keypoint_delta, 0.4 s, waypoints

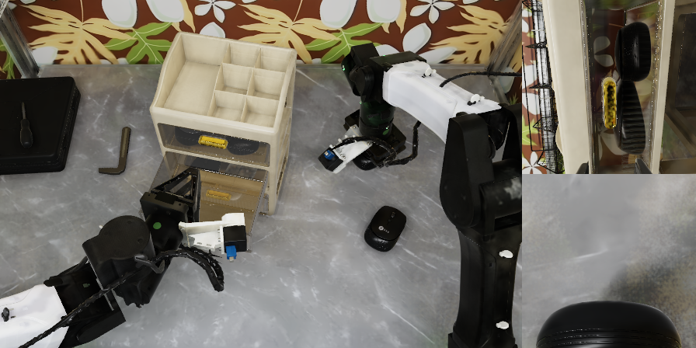R 221 713 552, 16 98 15, -50 -5 86, 60. L -102 565 384, 33 8 94, -3 100 -7, 26. Camera 779, 0 82 57, 100 0 0

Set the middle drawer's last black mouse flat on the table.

R504541501503496492510505484 L500500500500505500500496500
